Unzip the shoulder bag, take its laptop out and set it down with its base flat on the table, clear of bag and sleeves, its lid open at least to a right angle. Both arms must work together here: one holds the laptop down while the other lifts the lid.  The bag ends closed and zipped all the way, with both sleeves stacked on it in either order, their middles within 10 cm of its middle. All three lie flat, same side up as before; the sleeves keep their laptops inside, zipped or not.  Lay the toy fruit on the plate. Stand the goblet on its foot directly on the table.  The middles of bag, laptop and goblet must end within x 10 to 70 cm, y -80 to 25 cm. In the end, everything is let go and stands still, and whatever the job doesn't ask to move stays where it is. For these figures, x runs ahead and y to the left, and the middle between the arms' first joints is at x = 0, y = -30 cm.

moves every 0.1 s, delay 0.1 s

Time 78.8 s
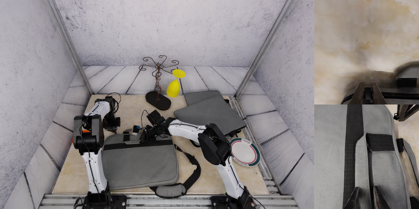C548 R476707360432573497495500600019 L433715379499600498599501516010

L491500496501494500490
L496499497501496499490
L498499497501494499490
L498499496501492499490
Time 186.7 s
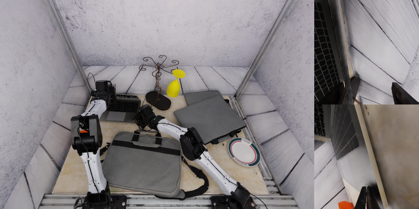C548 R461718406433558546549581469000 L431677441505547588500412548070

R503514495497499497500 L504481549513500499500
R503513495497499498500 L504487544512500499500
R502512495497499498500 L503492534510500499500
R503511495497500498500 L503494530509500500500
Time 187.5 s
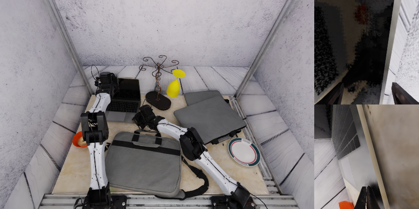C548 R460718406432556546548583470000 L433673459506536593500407536070

R504511495496500496500 L502499516505500500500
R504511495496500496500 L502499516506500500500
R504511495496500496500 L502499516505500500500
R504511495496500497500 L502499515505500500500
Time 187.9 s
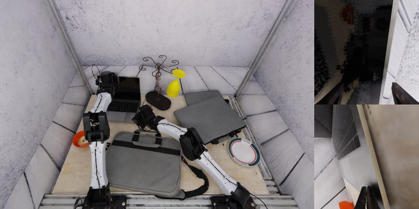C548 R460718406432556546548583470000 L433673463506533594500406533070

R504511495496500496500 L502499515505500500500
R504511495496500496500 L502500511504500500500
R504511495496500496500 L502500508503500500500
R504511495496500496500 L502500506
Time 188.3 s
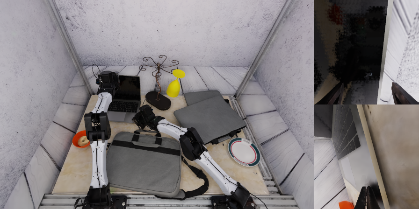C548 R460718406432556546548583470000 L433673465506531595500405531070

R504511495496500496500 L502500506
R504511495496500496500 L502502506
R504511495496500497500 L503503505
R504511495496500497500 L503503504
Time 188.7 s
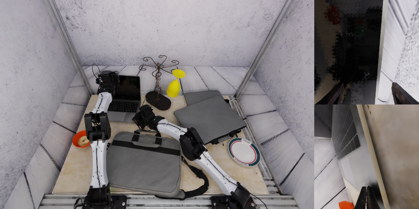C548 R460718406432557546548582470000 L433672466506530595500405530070

R504511495497500497500 L503503503
R504511495497500497500 L502502502
R504511495497500497500 L502501501
R504511495497500497500 L501499501
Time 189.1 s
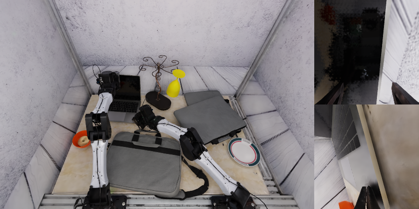C548 R460718406432557546548582470000 L433673467506529595500404529070

R504511495497500497500
R504511495497500497500
R504511495497500497500
R504511495497500497500
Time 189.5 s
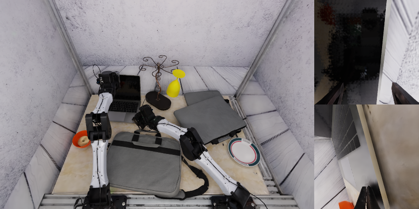C548 R460718406432557546548582470000 L433673467506529596500404529070

R504496496497500497514 L500499489500500500494
R503481496497500497508 L499498478500500500493
R503482496497500497506 L499497479
R506474495499497496500 L498485470501500500491
R505461496504495497506 L497485464501501500492
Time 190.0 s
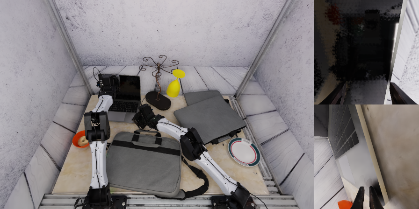C548 R461717404434561544551579467006 L434676463505530595500405530062

R507454491508490496512 L498483454499501500488
R509450486512486494510 L497469452501501501492
R508449488513486496500 L498461461503501501500
R505445492516485498506 L499468461499502502500
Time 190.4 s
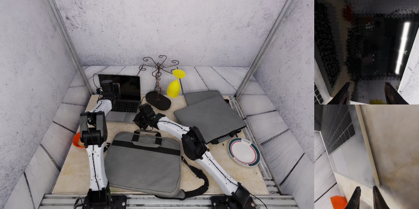C548 R465717399439569538563572470017 L435682450506538592499408538049

R498430498520484502505 L500481459493502503500
R498426498521484503500 L500496455488502503500
R494427504519488506506 L499499465489502503492
R490428510517492510506 L498497476493501502492
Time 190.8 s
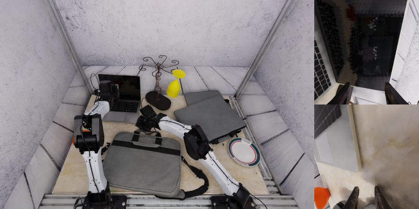C548 R470718392443576531575564481023 L435677440506542590500409542047

R486428515516495513500 L498496485496501502500
R486429517516497514500 L497496487497501502500
R486429517515498515500 L498493488
R486429517515498515500 L498492488
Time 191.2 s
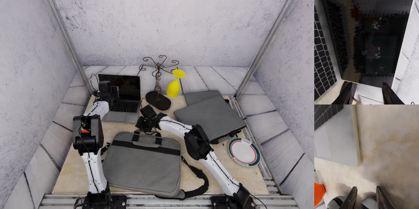C548 R470718391443577529577562486027 L435679438506546589501411546041

R485430518514499515500 L498491491
R485432520514500515500 L497491494
R489435513516496511500 L499501483495501501500
R494442506518491507500 L501512470489501501500
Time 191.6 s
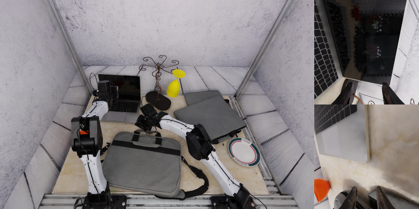C548 R469711391440574531575565490027 L436676435507547588503412546041

R498456500517489502500 L502518462484501501500
R502473494515487499505 L504517459483501501500
R504486491514486497505 L505518458482501502500
R505492488513486496500 L505522457481501502500
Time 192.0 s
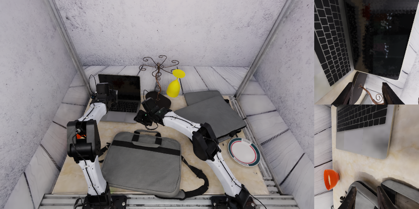C548 R470698390436570533575566506031 L436678424507557582505418557041

R503490488515485497500 L506525456480501502492
R502485489516484498500 L506526454479501502492
R500483489516485500500 L506526455479501502500
R499484489517484500507 L505525454478500503500
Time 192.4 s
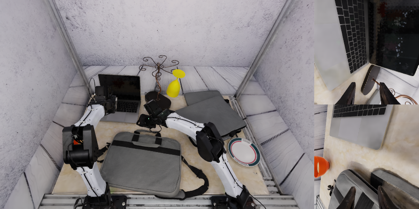C548 R476698383438573529578557524032 L437683409508572569507431572033

R499488487517484500507 L506525453478500503500
R499490488516484500500 L506525453479500504500
R499491488516484500500 L505526451478500504493
R499490488517483500500 L504525450478500504493
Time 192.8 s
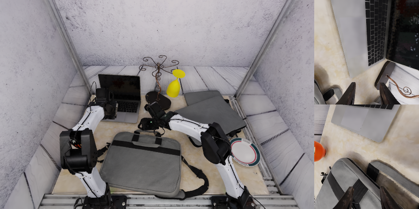C548 R479698378437573527576550542038 L439687396507583555509444583030

R499490488516484501500 L504524451478500504500
R499489487516484501508 L504524449478500504495
R499489487517483501508 L504524448477501505495
R499490488516484500505 L503523449478501505500
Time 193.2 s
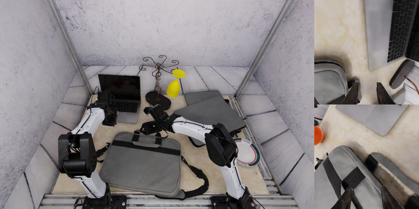C548 R482698373437574525571542556044 L440691385507591542511458590024

R499491487516484500500 L503523449477500505500
R499492487516483500500 L503523447477500505500
R500493487515484500500 L502521448477500505500
R500493487515484500507 L502521446477500505493
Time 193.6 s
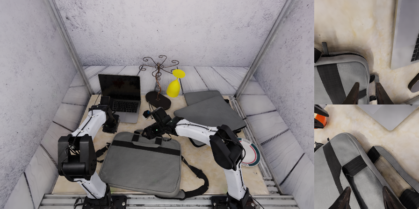C548 R485698366437575522562531572046 L443697370505597522515477596022

R499493487515484500507 L501519447477500505493
R499493487514485500500 L501518449478500505500
R496493492512488501500 L500514460482499505500
R498494491512487501500 L498509472487498505500
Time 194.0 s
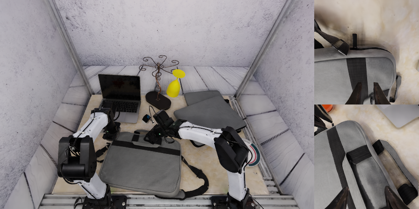C548 R488697361438575520552520583053 L444702358504600506517493598016

R500495489513486500500 L497505482491498504500
R501496487513486500500 L497504487493498504500
R497495492510489502500 L497504488494498504500
R495494494509491502508 L497504489494498504500
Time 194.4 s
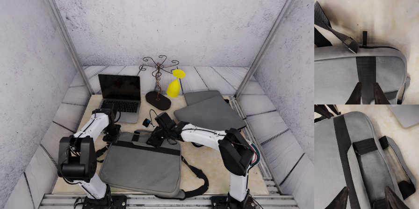C548 R490697357438576519543512590053 L444702356503600504517496598016

R495496496509492502508 L497504489494498503500
R496497495508492502500 L497504491495498503500
R496496495508493502500 L498504493496498502500
R496495496508493502500 L499503496497499501500
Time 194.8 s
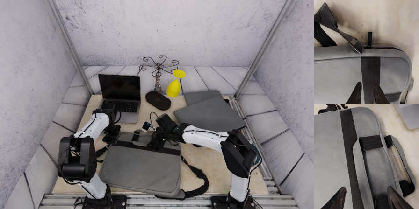C548 R491697355438577518535507593060 L443702354501600501516499599016

R497495495508493502500 L500503498
R496496497507494502500 L500503499
R494496500506496503500 L500502501
R493497502504498503500 L500502501
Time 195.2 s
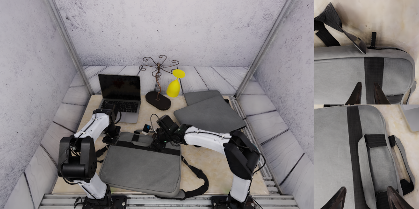C548 R493697353438577517529502596060 L443702353500600499516501599016

R493498503503499503500 L500502501
R493497503503500503500
R493497503502500503500
R494498503502500503500
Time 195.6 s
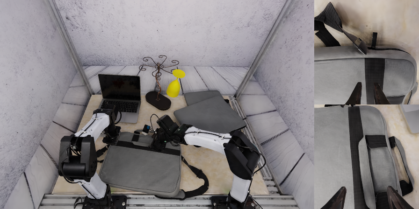C548 R492696353438576518528500596060 L443703353500600498516502599016

R495499503
R497500502
R499501501
R500503500
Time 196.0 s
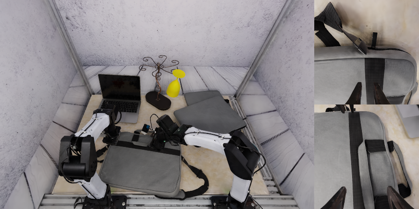C548 R491695353436574519527499596060 L443703353500600498516502599016

R500503499
R501503499
R501503499
R501503499
R501503499
R500502500
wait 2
R496507500 L486503506501500504500
R493512501 L474506511502500508500
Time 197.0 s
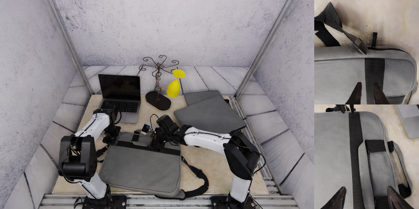C548 R491695353436574519527499596060 L443703353500600498516502599016

R492512501500499500500 L473506512502500509500
R491512502 L470506512503500511500
R491508504 L472505512503500511500
R490507504501499501500 L472504512503500510500
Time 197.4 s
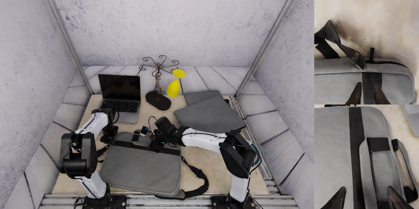C548 R489700353436575518526500596060 L436706356493600499515502599016

R491506504 L474504510503500509500
R493502504 L481506508503500507500
R493496505 L487507506502501505500
R493493505502499503500 L491510503501500504500
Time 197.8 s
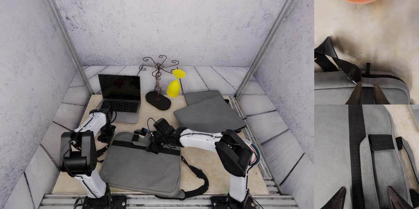C548 R488703352437576516526500597060 L431707359488599501515501599016

R494493505502499502500 L493512500500500503500
R494494505502499502500 L493513497499500503500
R494494504 L493513496499500503500
R495495504 L493512496499500503500
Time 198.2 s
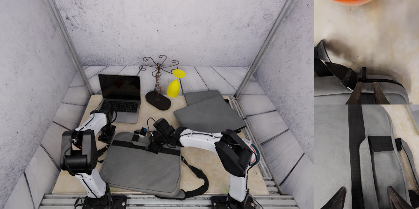C548 R488702353437576517526500597060 L431709360487599503516500599016

R496496502 L493509496499499503500
R498498501 L493506496
L494505496
L494505495
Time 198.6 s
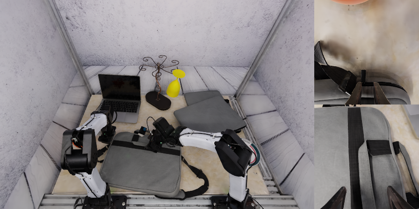C548 R487701354436575518526499597060 L431711360487599503516499599016

L494505495
L495504495
L496502497
L498501499
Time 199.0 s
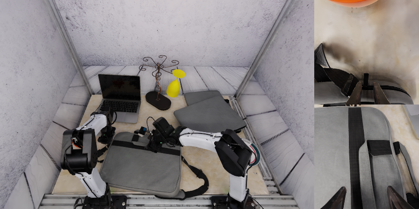C548 R487701354436575517525499597060 L430712359485599502515501599016

hold
hold
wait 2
L501504498
L501507497
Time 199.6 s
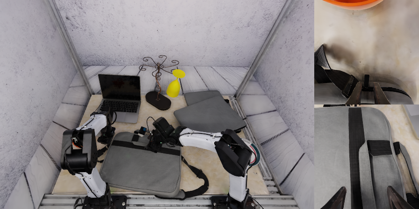C548 R487701354436575517525499597060 L429712359484599502515501599016

R499505500 L501509498
R498508501 L501509500
R497511501 L502510499
R498509500 L503509498
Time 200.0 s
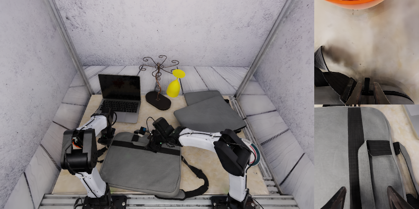C548 R486702354436574517525499597060 L429714359483599503515500599016

R498507500 L504509498
R498507499 L505509497
R498509499 L505510497498500497500
R498511498 L506511496498500497500
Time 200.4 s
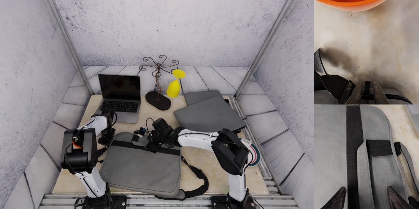C548 R485705355435574518525499597060 L428715360482598503515499599016

R499509498 L506510496498500497500
R500507498 L506508495498501497500
R501505497499501500460 L507508495497501496484
R502504497499501500460 L507507495497501496484
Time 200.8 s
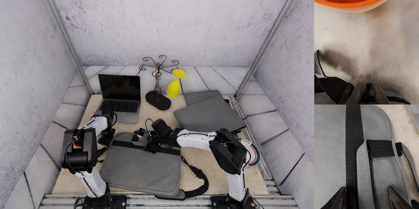C548 R485706355435574518525499597052 L428716360481598504515499599013

R502505497499501499469 L508507495498500496491
R502505496498500499490 L507506496498500496491
R503505496498501499491 L506506496498501497491
R502505496498501499492 L506506495498501497491
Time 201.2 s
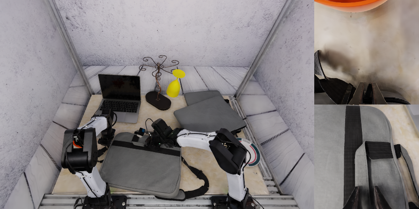C548 R484706355435574518525498597020 L428716360481598504515499599010

R502505496 L506506495498501497491
R503505497 L506506495498500497491
R503505497 L506506495498500497491
R502505497 L506506495498501497491
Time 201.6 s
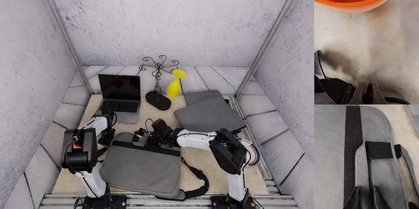C548 R484706355435573518524498597020 L428716360481598504515499599010

R503505497 L506506495498501497491
R503505497 L506506495498501497491
R503505497 L506506495498500497491
R503505497 L506506495498500497491
R503505497 L506506495498501497491
R503505497 L506506495498501497491
R503505497 L506506495498501497491
R503505497 L506506495498500497491
R503505497 L506506495498500497491
R503505497 L506506495498501497491
R503505497 L506506495498501497491
R503504497 L507503504498501497491
R503505497 L509499512498502497491
R503505497 L509497519498502497491
R503505497 L508496520498501497491
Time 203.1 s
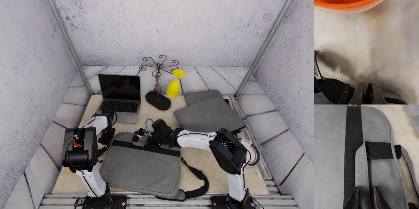C548 R484706355434573518524498597020 L428716362482598503515500599010

R504505498 L508495517499501497491
R504505498 L508495512
R504505499 L508495511500503498491
R504504499 L508495512500504498491
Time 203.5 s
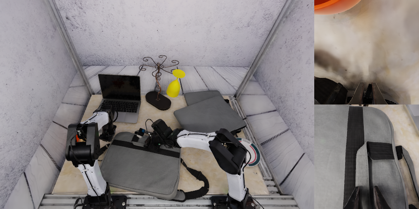C548 R484706354434573518525499597019 L428716366483598501515502599010

R504504499 L509495514501505498491
R504504499 L509494514501506498491
R504504499 L508494514501506498491
R504504499 L508494515501506498491
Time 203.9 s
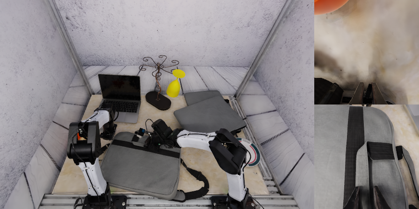C548 R484706354434573518525499597019 L429716368483599501518502598010

R503503500 L508494512501505498491
R503503500 L507494509501504498491
R503503499 L507494506501504498491
R502503499 L507494506502503498491
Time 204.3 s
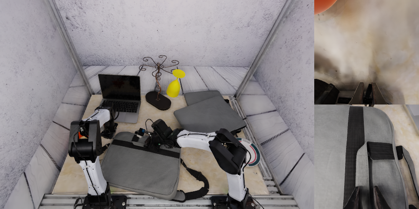C548 R484706354434573518525499597019 L429716370483599501520503598010

R502503499 L507494506502503498491
R502502499 L506494506502503498491
R502502499 L506494506502502499491
R502503499 L505494505
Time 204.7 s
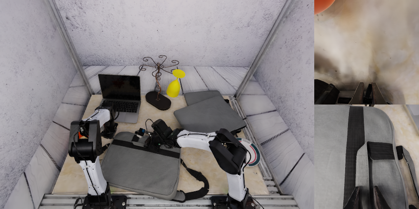C548 R484706354434573518525499597019 L429716370483599501521503598010

R502503499 L504495504
R501503499 L503497503
R501503500 L502497503
R501503500 L502498503
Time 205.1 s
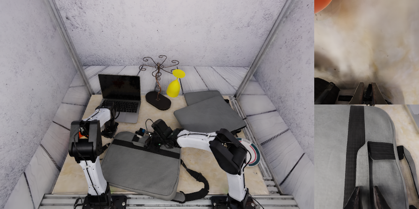C548 R484706354434573518525500597019 L430715371483599502522502597010

R501503500 L501498503
R501502500 L501499502
R501502500 L501499502
R501502500 L501499502
R501502500 L501499502
R500502500 L501499502
R501502500 L501499502
R501502500 L501499502
R501502500 L501499502
R500502500
R500502500
R500502500
R500502500501496500490 L503499509500507498491
R500502500501492500490 L507499517500513498491
R500502500501492500504 L509500522499520496491
R500503500501493499500 L511505523498524495491
R499503499501493500500 L511507519497526495491
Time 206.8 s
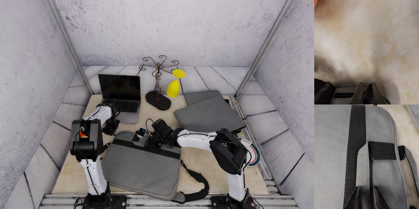C548 R485706354434574516524500597019 L432713376485599504537502593010

R498502500501493500500 L510507516497527495491
R498502500501494500500 L510506513496528495491
R498502500501494500500 L510506511496528495491
R498502499502494500500 L511507509495528496491
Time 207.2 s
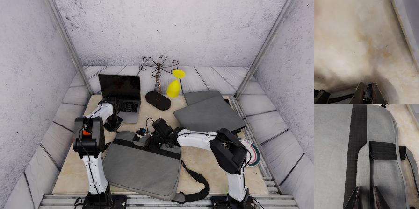C548 R485706354434574515524501597019 L435713380489599506557501582010

R498502499502495500500 L512507507495528496491
R498502499502496500500 L512508505495528496491
R499502498502496500500 L511508503494528497491
R499502498502497500500 L512509502493528497491
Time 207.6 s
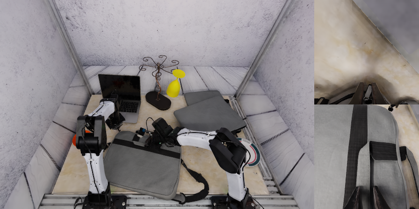C548 R485706355434574514521500598019 L439713384494600506577501564010

R499502498502497500500 L513509501493528497491
R499502498 L512509499493529498491
R499502498 L511508498493528498491
R499502498 L511508497493528499491
